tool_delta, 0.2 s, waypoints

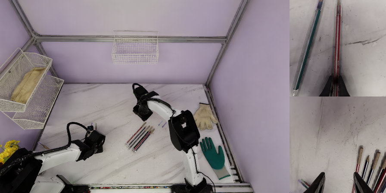R -16 825 518, -21 96 19, 74 28 -60, 46. L -274 891 353, -12 88 47, 98 2 21, 6. Camera 906, 1 78 63, 100 -1 0

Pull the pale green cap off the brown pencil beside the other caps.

R500500500500501499500 L490495506502496504496
